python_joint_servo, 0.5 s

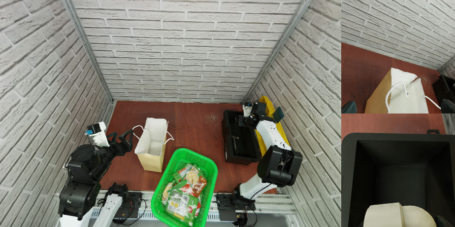R joints -15 96 78 -36 -5 -8, 432 -404 166, 59 -7 -81, -10 -99 1, 61. L joints -6 29 65 -47 9 -27, 188 255 391, 94 -25 -21, -13 -87 48, 88. Camera -99 60 890, 63 0 -78, 2 -100 2
right.servo_j([-0.257, 1.673, 1.356, -0.625, -0.088, -0.137])
right.gripper.move(0.061)
left.servo_j([-0.099, 0.508, 1.129, -0.825, 0.157, -0.475])
left.gripper.move(0.088)

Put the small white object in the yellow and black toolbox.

right.servo_j([-0.257, 1.661, 1.384, -0.577, -0.076, -0.110])
right.gripper.move(0.020)
